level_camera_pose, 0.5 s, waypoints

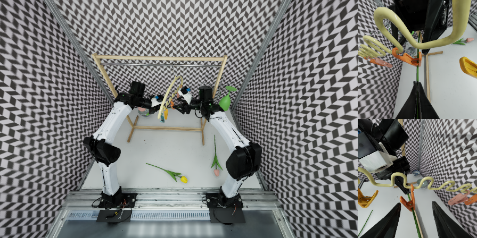R -15 450 491, -89 24 39, 38 -8 92, 61. L -92 485 489, 83 51 22, 2 37 -93, 4. Camera 795, -1 77 63, 100 1 0
R496612373411524539538492592061 L477621372583551522502537407004

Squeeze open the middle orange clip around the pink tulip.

R496614372411525537537494593062 L477621372583551522502537407000
